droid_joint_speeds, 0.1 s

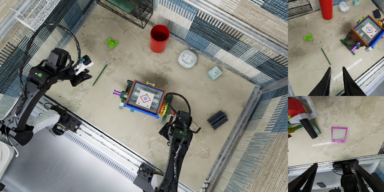R joints 14 83 74 -83 1 22, 224 -254 159, -5 -3 -100, -15 -99 4, 87. L joints 3 64 68 -64 24 24, 263 248 243, 47 -38 -79, -50 -86 12, 27. Camera 163 -126 1189, 16 9 -98, 53 -85 0

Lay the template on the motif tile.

[-0.26, 0.06, -0.50, 0.53, -0.03, -0.09, 0.03, 0.00, 0.00, 0.00, 0.00, 0.00, 0.00, 0.71]
